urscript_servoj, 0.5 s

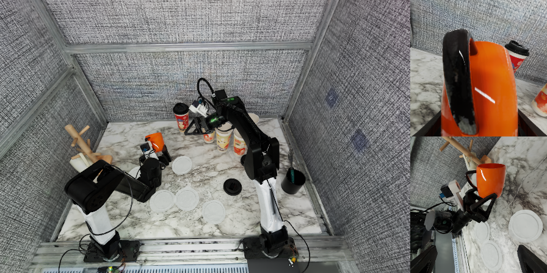R joints 19 127 128 -71 -59 -13, 400 -7 258, -13 87 -48, 63 -30 -71, 93. L joints -33 104 30 66 -39 -20, 402 167 141, 99 10 -12, 13 -96 26, 76. Camera -170 -67 874, 66 0 -75, -2 -100 -2
servoj([0.3330, 2.2236, 2.2389, -1.2328, -1.0348, -0.2198]) # right
rq_move(1) # right
servoj([-0.5710, 1.8100, 0.5270, 1.1475, -0.6809, -0.3507]) # left
rq_move(46) # left

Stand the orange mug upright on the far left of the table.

servoj([0.3330, 2.2233, 2.2349, -1.2304, -1.0311, -0.2170]) # right
servoj([-0.6553, 1.7398, 0.4950, 1.2746, -0.3955, -0.2901]) # left
rq_move(156) # left
